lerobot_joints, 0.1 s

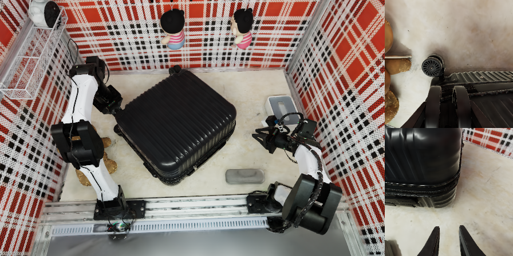R joints -25 62 30 -31 -60 -58, 256 -261 139, 58 69 -44, 76 -65 -2, 26. L joints 6 107 104 -78 3 -38, 381 330 183, 15 -4 -99, 68 -72 13, 45. Camera -166 17 930, 50 -1 -86, -4 -100 -1
{"right_j1.pos": -24.5, "right_j2.pos": 61.8, "right_j3.pos": 30.0, "right_j4.pos": -30.7, "right_j5.pos": -60.4, "right_j6.pos": -57.9, "right_grip.pos": 29, "left_j1.pos": 5.5, "left_j2.pos": 107.0, "left_j3.pos": 103.6, "left_j4.pos": -78.1, "left_j5.pos": 3.4, "left_j6.pos": -38.4, "left_grip.pos": 49}

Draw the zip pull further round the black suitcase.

{"right_j1.pos": -24.5, "right_j2.pos": 61.8, "right_j3.pos": 30.0, "right_j4.pos": -30.7, "right_j5.pos": -60.4, "right_j6.pos": -57.9, "right_grip.pos": 30, "left_j1.pos": 8.2, "left_j2.pos": 100.9, "left_j3.pos": 91.9, "left_j4.pos": -80.7, "left_j5.pos": 2.5, "left_j6.pos": -54.9, "left_grip.pos": 0}
